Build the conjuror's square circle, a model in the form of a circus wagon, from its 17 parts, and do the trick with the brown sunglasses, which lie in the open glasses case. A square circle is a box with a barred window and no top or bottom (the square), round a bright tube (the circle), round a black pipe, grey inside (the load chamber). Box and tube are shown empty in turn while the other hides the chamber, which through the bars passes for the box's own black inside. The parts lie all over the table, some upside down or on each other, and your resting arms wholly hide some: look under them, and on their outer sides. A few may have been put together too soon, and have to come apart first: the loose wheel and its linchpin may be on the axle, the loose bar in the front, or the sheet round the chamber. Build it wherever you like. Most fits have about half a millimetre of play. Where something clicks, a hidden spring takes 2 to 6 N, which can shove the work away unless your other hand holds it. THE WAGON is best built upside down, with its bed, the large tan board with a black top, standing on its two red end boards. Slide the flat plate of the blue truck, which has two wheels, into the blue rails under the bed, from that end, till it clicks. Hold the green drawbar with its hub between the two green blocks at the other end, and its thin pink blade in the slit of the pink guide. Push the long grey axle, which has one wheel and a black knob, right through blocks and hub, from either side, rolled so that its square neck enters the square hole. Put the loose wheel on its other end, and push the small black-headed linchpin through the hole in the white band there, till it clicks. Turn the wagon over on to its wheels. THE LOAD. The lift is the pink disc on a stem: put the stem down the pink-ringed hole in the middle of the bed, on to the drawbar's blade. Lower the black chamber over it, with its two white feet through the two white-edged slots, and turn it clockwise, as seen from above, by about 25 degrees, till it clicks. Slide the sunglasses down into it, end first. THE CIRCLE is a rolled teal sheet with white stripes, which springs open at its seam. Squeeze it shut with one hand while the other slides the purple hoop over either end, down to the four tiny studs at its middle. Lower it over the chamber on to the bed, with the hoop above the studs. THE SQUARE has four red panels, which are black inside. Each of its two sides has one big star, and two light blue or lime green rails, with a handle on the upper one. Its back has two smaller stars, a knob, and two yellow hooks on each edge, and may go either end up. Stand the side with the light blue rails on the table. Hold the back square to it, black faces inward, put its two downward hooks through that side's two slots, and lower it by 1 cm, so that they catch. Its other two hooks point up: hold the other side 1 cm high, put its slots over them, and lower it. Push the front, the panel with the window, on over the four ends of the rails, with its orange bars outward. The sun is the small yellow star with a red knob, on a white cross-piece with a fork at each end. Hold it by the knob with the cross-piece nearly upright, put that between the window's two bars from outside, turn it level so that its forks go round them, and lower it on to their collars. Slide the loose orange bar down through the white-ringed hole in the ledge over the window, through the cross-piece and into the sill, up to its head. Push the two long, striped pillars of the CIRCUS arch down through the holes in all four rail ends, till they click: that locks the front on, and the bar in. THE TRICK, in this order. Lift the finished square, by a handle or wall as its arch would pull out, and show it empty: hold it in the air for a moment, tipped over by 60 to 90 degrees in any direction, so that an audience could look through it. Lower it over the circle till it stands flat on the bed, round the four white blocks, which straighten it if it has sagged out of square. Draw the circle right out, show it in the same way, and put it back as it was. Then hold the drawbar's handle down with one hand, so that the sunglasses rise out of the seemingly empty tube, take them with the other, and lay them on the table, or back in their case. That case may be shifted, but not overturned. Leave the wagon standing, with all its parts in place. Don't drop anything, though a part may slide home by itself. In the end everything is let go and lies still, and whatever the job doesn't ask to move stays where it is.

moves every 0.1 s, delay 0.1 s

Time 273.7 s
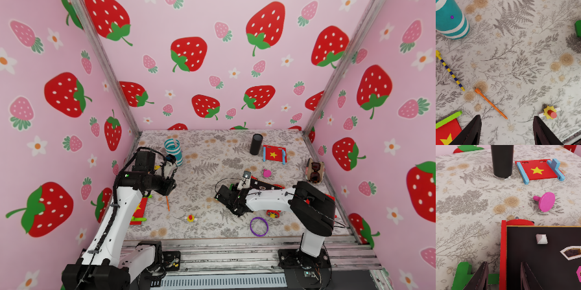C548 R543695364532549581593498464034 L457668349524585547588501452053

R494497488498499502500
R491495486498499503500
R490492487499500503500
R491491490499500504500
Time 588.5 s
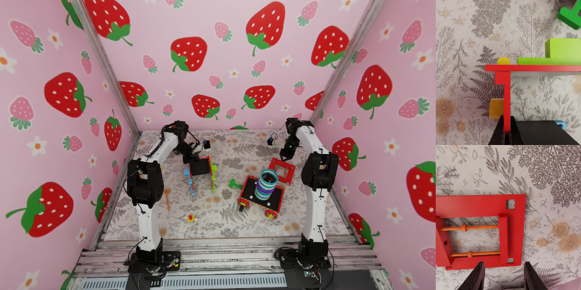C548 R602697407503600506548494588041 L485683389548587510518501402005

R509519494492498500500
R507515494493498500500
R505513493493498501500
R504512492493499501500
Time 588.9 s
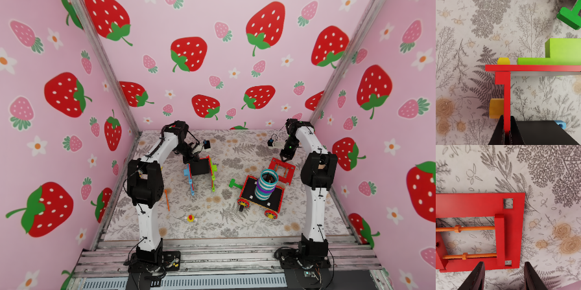C548 R603699407504600505547494588041 L485683389548587510518501402005

R504513492493499501500
R504514491492499501500
R504512491493499501500
R502507492495499501500
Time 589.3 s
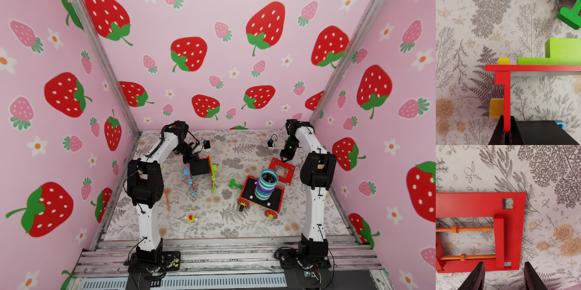C548 R604701407504600503547496588041 L485683389548587510518501402005

R500501494497499501500
R499499497
R498499499
R498499501
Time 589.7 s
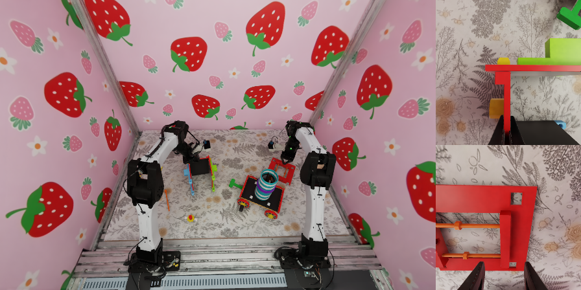C548 R605702405503600498546500589041 L485683389548587510518501402005

R498499502
R499500501
hold
R499501500
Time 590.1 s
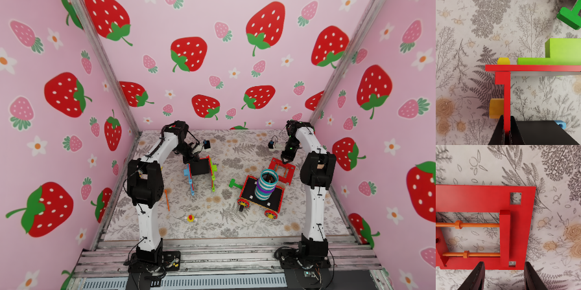C548 R605702405503600499546500589041 L485683389548587510518501402005

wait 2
R500507500
R500513500
R500518500
R500518501501501500500
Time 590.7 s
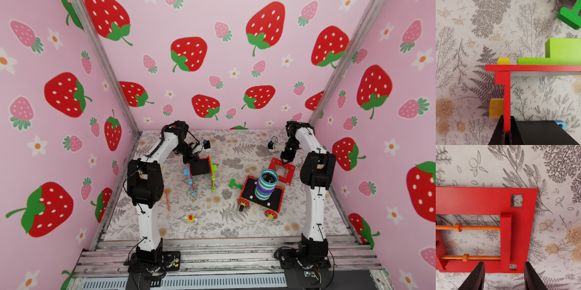C548 R604704405503600498546500589041 L485683389548587510518501402005

R500513503
R500511503
R500508504
R500508503
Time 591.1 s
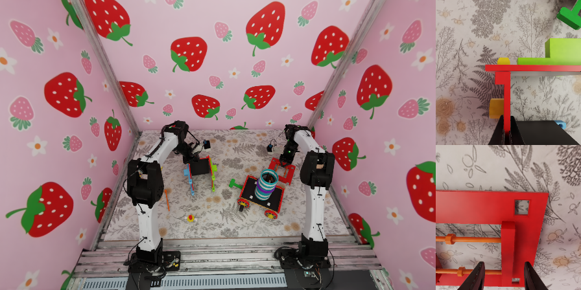C548 R604709405502600498546501589041 L485683389548587510518501402005

R500507503
R500508502
R500505501
R500503501
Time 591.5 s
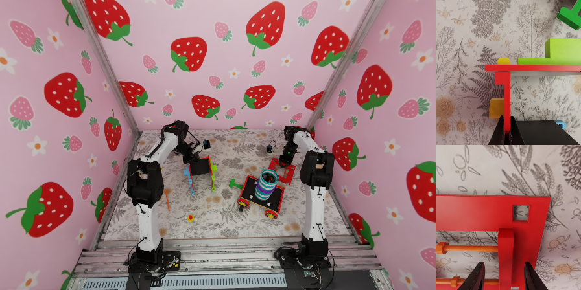C548 R604711405502600499546500589041 L485683389548587510518501402005

hold
hold
hold
hold
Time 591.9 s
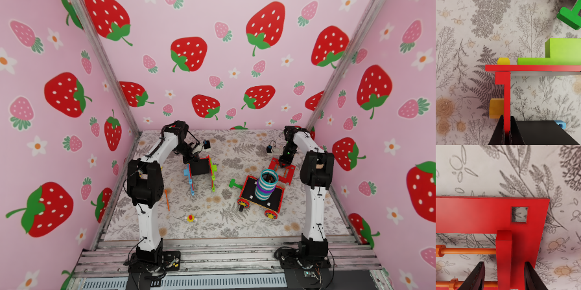C548 R604712405503600499546500589041 L485683389548587510518501402005

hold
hold
hold
R500498500
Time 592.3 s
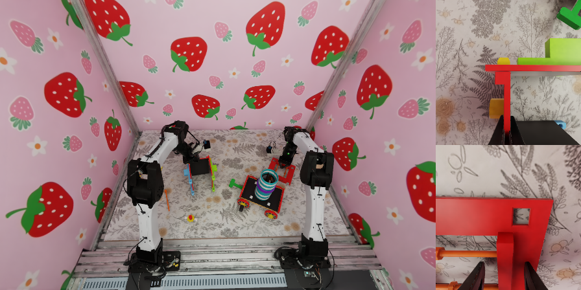C548 R604712405503600499546500589041 L485683389548587510518501402005

R500497500
R500497500500500500460
R500497500501500500460
R500497500501500500482
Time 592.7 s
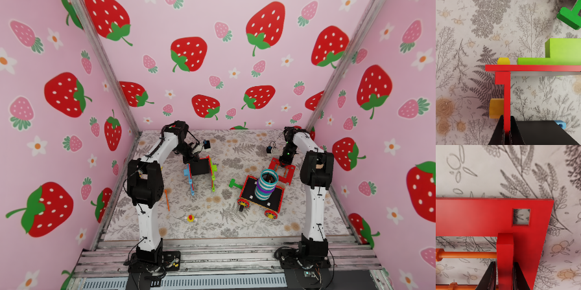C548 R604713405503600499546500589015 L485683389548587510518501402005

R500497500500500500489
R500497500500500500489
R500497500500500500489
R500493500
R500489500
R500478501
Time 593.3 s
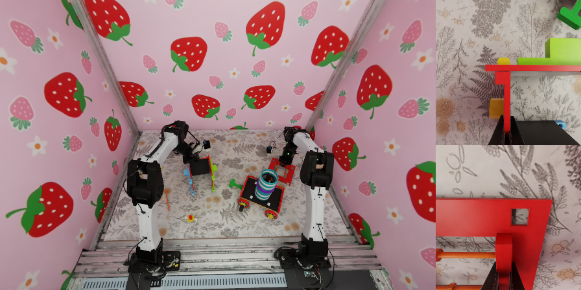C548 R604712405502600498547500589012 L485683389548587510518501402005

R500468502
R500473502
R500485498
R499495495
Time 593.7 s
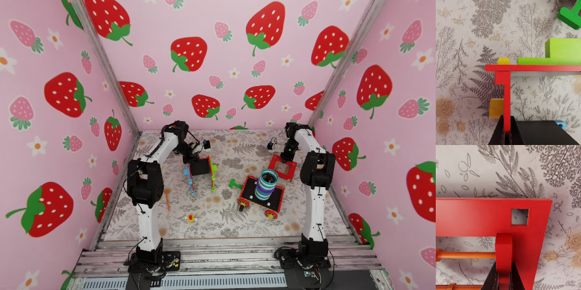C548 R604705406503600500547499588012 L485683389548587510518501402005

R500496497
R500496499
R500496500
R500496501
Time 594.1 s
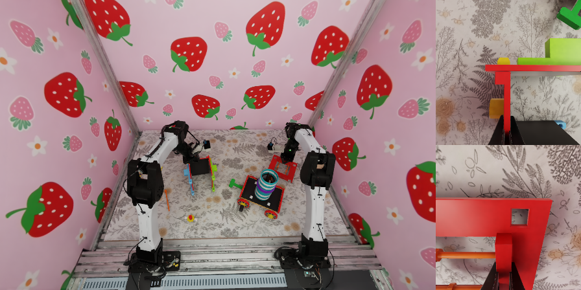C548 R604705405502600498547500588012 L485683389548587510518501402005

R500496502
R500496502
R500497502
hold
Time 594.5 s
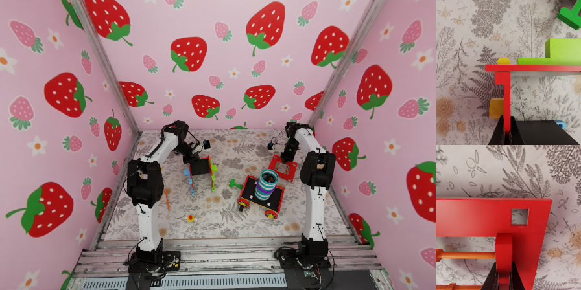C548 R604705405502600499547500588012 L485683389548587510518501402005

hold
R500478501507500500490
R500457500514500499490
R500438500520500499490
R500429504523500499490
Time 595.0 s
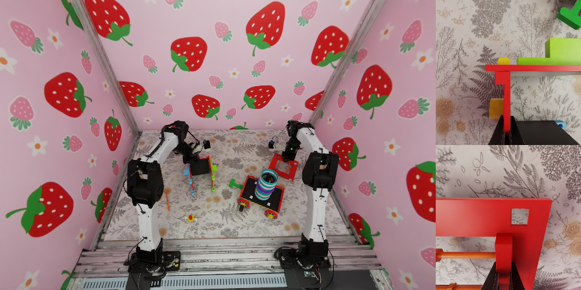C548 R604697404503600505547494588012 L485683389548587510518501402005

R501433507524500498490
R501442507522500498490
R501448505520500499490
R501446507520500498490
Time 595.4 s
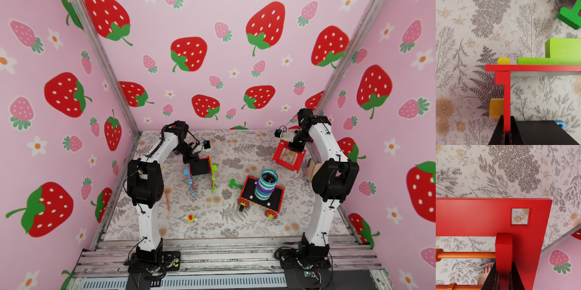C548 R605669404504595532547469583012 L485683389548587510518501402005

R501442508522500498490
R501439509523500498490
R498435510524500498490
R495431511526499497490
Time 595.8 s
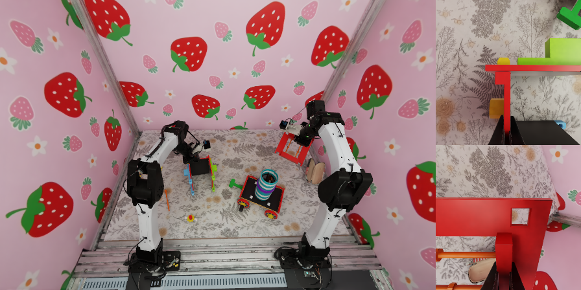C548 R605651403505586550546453575012 L485683389548587510518501402005

R484434506526498497490
R473438501526497496490
R465454497522497495490
R463471496518498495490
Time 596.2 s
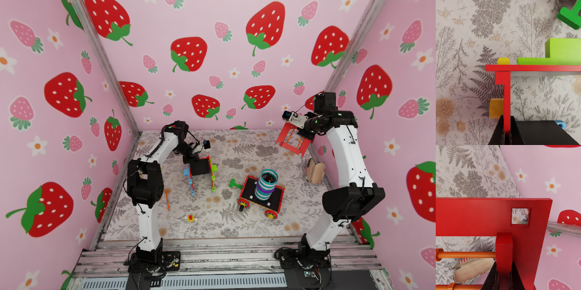C548 R599632401504574567542438566012 L485683389548587510518501402005

R468485500514499495490
R469493501512500495490
R468494501512501496490
R466493498512501496490
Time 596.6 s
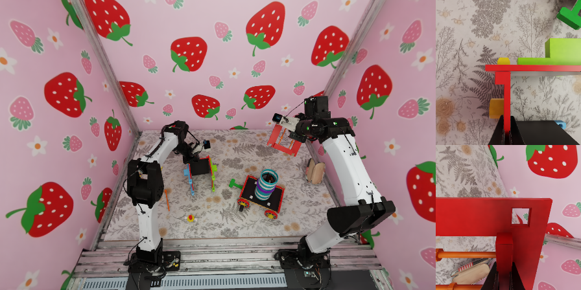C548 R585628395502567574535430562012 L485683389548587510518501402005

R465491497513501496490
R465491497513501497490
R466492497512502497490
R465493496512502497490
